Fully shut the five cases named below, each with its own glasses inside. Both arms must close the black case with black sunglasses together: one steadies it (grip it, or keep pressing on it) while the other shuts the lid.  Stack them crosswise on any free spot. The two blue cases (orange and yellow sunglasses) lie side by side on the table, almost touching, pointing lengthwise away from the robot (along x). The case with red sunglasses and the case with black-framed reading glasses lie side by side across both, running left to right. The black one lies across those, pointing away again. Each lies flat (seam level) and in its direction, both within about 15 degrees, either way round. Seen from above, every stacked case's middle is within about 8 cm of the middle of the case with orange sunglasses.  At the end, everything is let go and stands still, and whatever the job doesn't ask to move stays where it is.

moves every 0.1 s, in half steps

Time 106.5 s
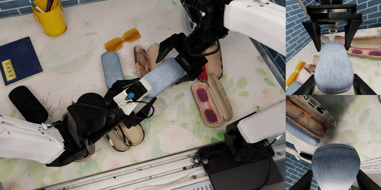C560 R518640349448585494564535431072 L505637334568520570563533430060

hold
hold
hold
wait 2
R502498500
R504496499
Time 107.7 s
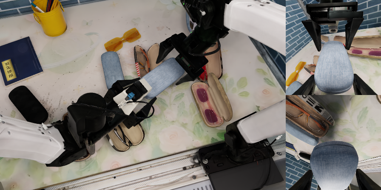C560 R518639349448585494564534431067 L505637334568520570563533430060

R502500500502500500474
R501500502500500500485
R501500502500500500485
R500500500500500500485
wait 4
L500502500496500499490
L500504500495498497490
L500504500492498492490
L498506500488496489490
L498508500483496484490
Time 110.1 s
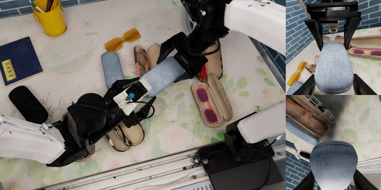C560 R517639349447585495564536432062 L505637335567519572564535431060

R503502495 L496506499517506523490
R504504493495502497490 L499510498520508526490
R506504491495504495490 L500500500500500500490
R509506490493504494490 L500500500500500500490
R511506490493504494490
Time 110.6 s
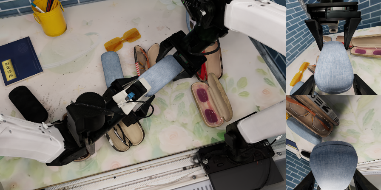C560 R517639350446584496564538433062 L504637336567519572563537432060

R508504492495504495490
R506504491495502497490
R506504493
R505504495
R503504495
R503504495 L503502497500500502490
R503502495 L506502491494502499490
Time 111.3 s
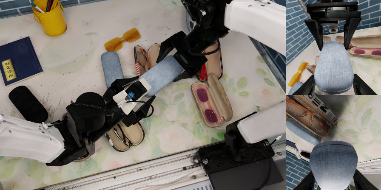C560 R517639350447585495564536432062 L505637335567519572563535431060

R503502495 L506502491494502499490
R503502497 L503504495491500496490
L500504498489498493490
L498506500486498490490
R495500505 L498506500485496486490
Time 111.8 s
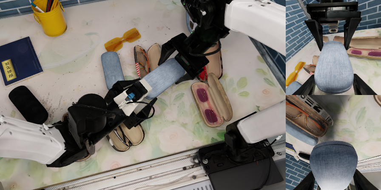C560 R519639348449586493564533430062 L506637334568520570563532429060

R494498507 L498506500482496483490
R492498508505498503490 L496508501480494481490
R491498510507498504490 L495508503477492478490
R491496510507498506490 L493508504473492475490
R491496512507498506490 L492510506472490472490
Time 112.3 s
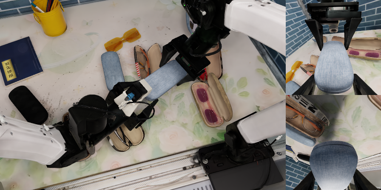C560 R519640347450586492564530429062 L506638333569520569564527428060

R489496512507498506490 L492510506468490469490
R489496512509496506490 L492512506467488467490
R491496510507496506490 L493510504467488467490
R491494512509496506490 L500500500500500500490
R489492512509496506490 L500500500
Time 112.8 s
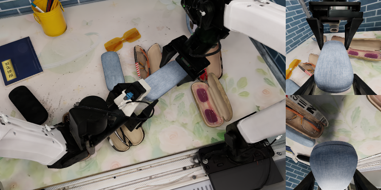C560 R519640347450586492564530429062 L506638333569520570565525429059

R489492512509496506490
R497494505 L503502497495502495490
R500496502 L505502495491504494490
L506504493489504493490
L506504493491504494490
L506502493495506497490
L506500493500506502490
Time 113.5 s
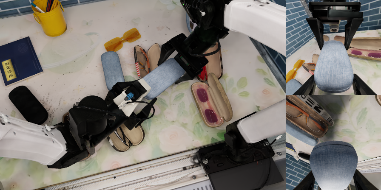C560 R518640349449585493564533431062 L505638334567520571566528430059

L505502495503506505490
L505504495508508510490
L503504495511508513490
L503508495514508518490
L503510495516510520490
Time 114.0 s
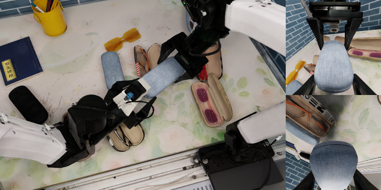C560 R518639349448585495564536432062 L505638335567518572565530431059

R503502497 L503512495517510523490
R503504495 L501514494518510525490
R506504493495502497490 L504516491520510528490
R506506491493502496490 L505516489518510525490
R507506489493502496490 L505518489517510525490
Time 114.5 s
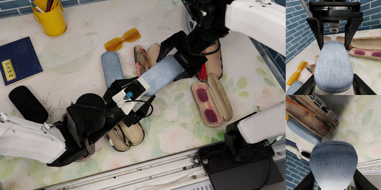C560 R517639350446584497564538433062 L504637336567518572565533432059

R507506489493502496490 L505518489517510525490
R507506489493502496490 L505518489517510525490
R506506491493502496490 L505518489517510525490
R506506491495502497490 L505516489517510525490
R504506491495502497490 L505516489515510524490
R504506493495502497490 L505516489515510524490
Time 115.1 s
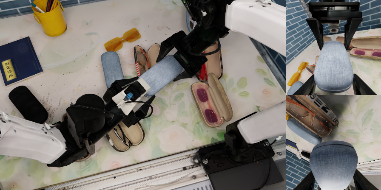C560 R517639350446584496564538433062 L504637336567517572565534432059

R506506493495502497490 L500500500500500500490
R505504495495502497490 L500500500500500500490
L498494508496494493490
R494498509505496503490 L493490513496492491490
R493498511507496504490 L492488515494490490490
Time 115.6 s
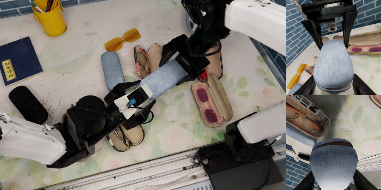C560 R519640347450586492563531429062 L505639333569519569559540430058

R493496511507496504490 L493488513495490488490
R491496510507496504490 L493488513495490488490
R493496511505496503490 L492488515500492494490
R493496511504496501490 L492490515503492497490
R496494509500496498490 L490492514509494504490
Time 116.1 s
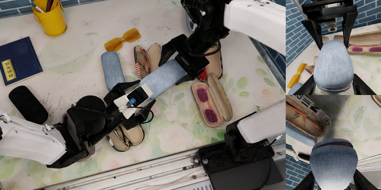C560 R519640348449586492564531429062 L505639334569519570560540430058

R496492507499496496490 L490494514516498510490
R499492506496498493490 L491494512522500518490
R501492502494498490490 L493496511526502521490
R505494497490500489490 L492498508529504526490
R507496496491500487490 L492500508530504528490
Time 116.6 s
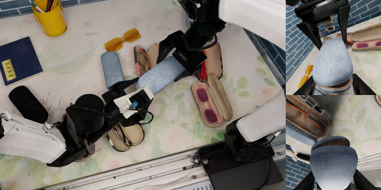C560 R518639350452587489566528431062 L504640336567519572554554436058

R508496494489500487490 L492502508532506529490
R508496492487500484490 L492502506532506531490
R508498492485502484490 L492502506534508531490
R509498490485502484490 L490502506534508531490
R509498488485502484490 L492502506534508531490
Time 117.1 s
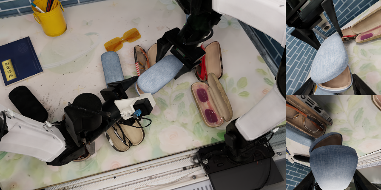C560 R517638351456588484569522431062 L502641337566518573541573445058

R509498488483502484490 L493500504533508533490
R510498486483502484490 L493500504533508533490
R510498486484502482490 L493500504533510533490
R510498486485504484490 L495498503525508525490
R512500486489504487490 L500498498517508516490
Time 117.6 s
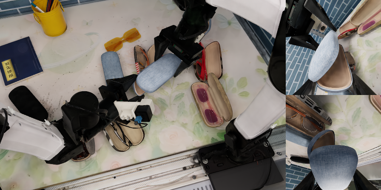C560 R517637351461590479571516432062 L500642339565518574526586457059

R512502484490506489490 L503498495510506509490
R512504484490506489490 L503498495507506506490
R512504486492506490490 L503498497505504503490
R509502488492506490490 L503498497503504503490
R508502492494504492490
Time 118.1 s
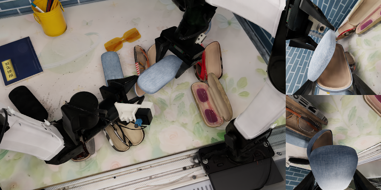C560 R518637350463590477571512430062 L501643338566518573522588458059

R506502493497502495490
R503502497 L500496502
L500496502
L497496503
L499496504
L499496504
L499496504
L499496504
L499496504
L499496504
L499496504
L500496502
L500496502
L500496502
L500496502
L500496502
L500496502
L500496502
R502502500499500498490 L500496502506500501490
R500500500497500497490 L497496503509502504490
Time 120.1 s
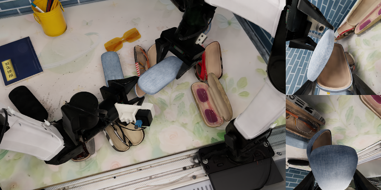C560 R518637350464590477570510430062 L501643338567518572520589458058

R500500500495500495490 L497496505513502507490
R500498500493500494490 L497498505518504511490
R500496500490498491490 L497498505521504514490
R500494500490498491490 L497496505523506514490
R500494500492498492490 L495494503522506512490
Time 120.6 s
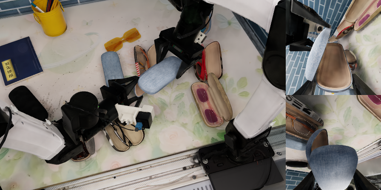C560 R518637350467591474571505430062 L500644339566518573513593465058

R500494498492500492490 L498492501520506509490
R500494498493500494490 L498492500515506506490
R499494498495500497490 L498490500510504500490
R499494498 L499490498509504498490
R499494498 L499490498507504498490
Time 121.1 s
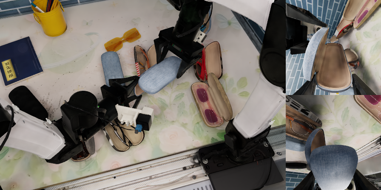C560 R518637350470591472571502430062 L500644339567518572507595470058

R498494500 L499490498505502495490
R498496500 L499492498503502495490
L500492498503502495490
L500490498
L500490498
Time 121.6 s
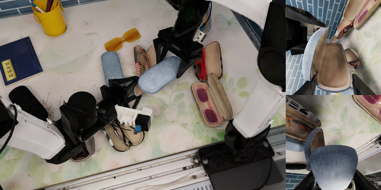C560 R518637350471591471571500430062 L500644339567517572507595471058

L500490498
L500492498
L502492500
L502492500
L502492500
L502492500
L502494500
L502494500
L502494500
L502494500
L502494500
L502494500
L502494500
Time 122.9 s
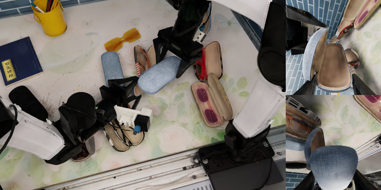C560 R518637349470591471572501430062 L499644339568516572508596472058

L502494500
L502494500
L502494500
R498500500500500500520 L502494500
R498500500500500500520 L502496500
R500502500500500498515
R506504501 L500506502
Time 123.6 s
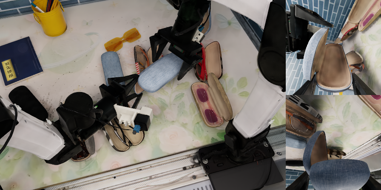C560 R517636349468590470572502430080 L500641338569511572512596475058

R508504502501500494500 L497518503494498507490
R508504502501500494500 L495522503494498509490
R508504502501500494500 L496522501492498508490
R506504501 L498522501494498509490
R506486501506502501500 L498516501494498507490
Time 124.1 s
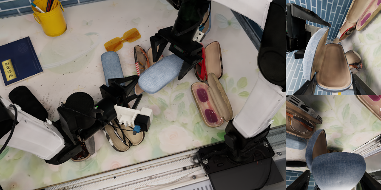C560 R517636349469590470572502431080 L500643338569514571509596472058

R502470500509504506500 L497508503
R500446500515504514500
R498424500522504520500 L498496501
R488416524526504521500 L500492502
R477420544526504519500 L500492502
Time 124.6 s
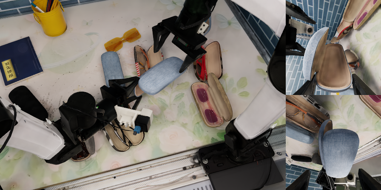C560 R517627352463591481571515431080 L500644338568516571508595471058

R468434554523502514500 L500494502
R464464563520502509500 L500496500498498493490
R461490573519504505500 L500496498492498490490
R459504583522506501500 L502496499489498487490
R467502566520504503500 L502496499493498488490
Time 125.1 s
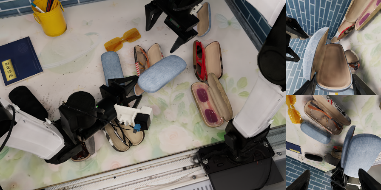C560 R511622364459591493569525432080 L500643339568516572512594468058

R462504569522504501500 L505496497487498484490
R459510574522506501500 L505496495484498482490
R450518586525506500500 L507496496479498476490
R460514570520506501500 L505496495484498482490
R460516570522506501500 L507496496483498479490
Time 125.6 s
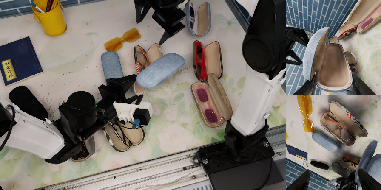C560 R506627375462592501568529433080 L500643339567516572522589460058

R457518574524508502500 L508496494481498479490
R448526584527508500500 L510496492479498476490
R456520567522506501500 L508498492484500482490
R456524567522508501500 L508498494482500481490
R455524571522510501500 L508498494481500479490
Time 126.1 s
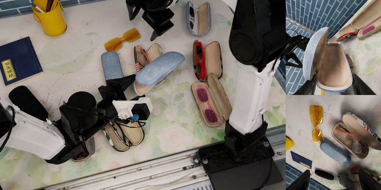C560 R500634385464593511567534434080 L500642339568515572533581452058

R449534580524510502500 L510498492477498476490
R457528566520508501500 L508498492484500482490
R457532564520508501500 L510498492482500481490
R455532565522508501500 L508498494481498479490
R447542573524510502500 L510498492477498476490
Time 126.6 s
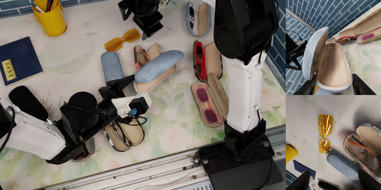C560 R493643394468593519566536434080 L501641338568515572544570444058

R456532559520508503500 L508498492484500482490
R460532552517508504500 L508498494483500484490
R463526549517506506500 L508498494485500484490
R464528547517506506500 L508498494485500484490
R465530541516504504500 L508498494487500486490
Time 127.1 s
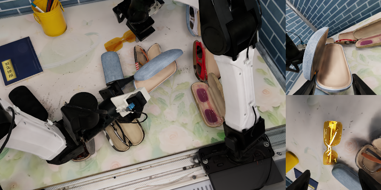C560 R489652401469592524565539434080 L502640338569515571551559438058

R469526534514504503500 L508498494489500487490
R474520531511504505500 L508500494490500489490
R477512525511504505500 L508500494494500492490
R482506522509504504500 L508498492485500484490
R485500517507502504500 L510498492477498476490
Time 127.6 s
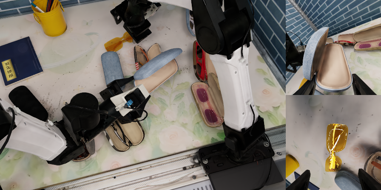C560 R486656403469591527564541435080 L502640338569515571557551435058

R486500513507502504500 L511498490469496468490
R486500513505502503500 L513496491466496465490
R486500513505502503500 L512498493464496462490
R489502510 L510498492464496462490
R490498508 L510498492462496462490
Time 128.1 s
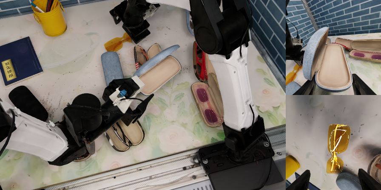C560 R485657404469591529563542435080 L504639337569514571567523430058

R494494507 L511498490462496462490
R497494505 L513498491463496460490
R500496502 L510498492463496460490
L508498494474496473490
L505500495483498484490
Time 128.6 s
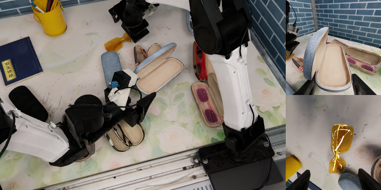C560 R485656405468590530562544435080 L504638337570513570571493430058

L505500495494500492490
L505500495
L505500495
L505500495
L505500497
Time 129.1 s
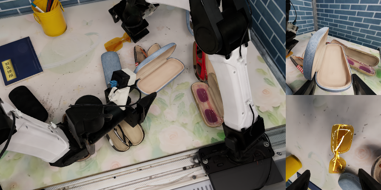C560 R485656405468590530562544435080 L505637336570513570571489431058

hold
hold
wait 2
R498508500500504500472
R496518499500508500472
R492532500500512500485
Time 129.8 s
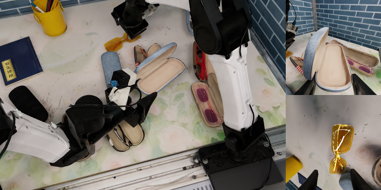C560 R484656406468589531561545434053 L505637336570513570571489431058

R489548501500516498500
R491560502499514498500
R495564503497510497500 L500504500
R499556504497508497500 L500504500
R501538504499506498500 L500506498
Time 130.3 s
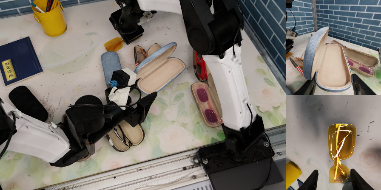C560 R482663406470590533557545431053 L505637336570512570571489431058

R501532502 L500504498
R500532502 L500504500
R500536502
R498538501
R498538501
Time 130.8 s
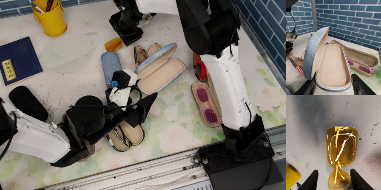C560 R481666408471590534556544430053 L505637336570513570571490430058

R498530501
R498520501
R498514501
R498510501
R498512500
